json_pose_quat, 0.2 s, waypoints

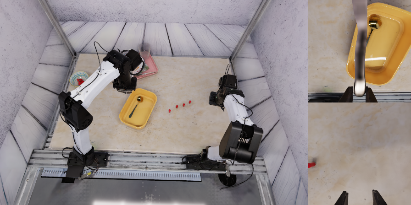R 315 -369 121, 41 -8 -91, -19 -98 0, 29. L 301 106 217, 8 1 -100, -8 -100 -2, 14. Camera -165 -37 951, 48 1 -87, 3 -100 1
{"right": {"position": [0.315, -0.369, 0.121], "rotation": [0.021, 0.973, -0.093, 0.211], "gripper": 0.029}, "left": {"position": [0.301, 0.106, 0.217], "rotation": [0.008, -0.998, 0.038, -0.039], "gripper": 0.014}}

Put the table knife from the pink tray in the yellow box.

{"right": {"rotation": [0.021, 0.973, -0.093, 0.212], "gripper": 0.030}, "left": {"position": [0.248, 0.087, 0.225], "rotation": [-0.012, -0.988, 0.143, -0.052], "gripper": 0.000}}
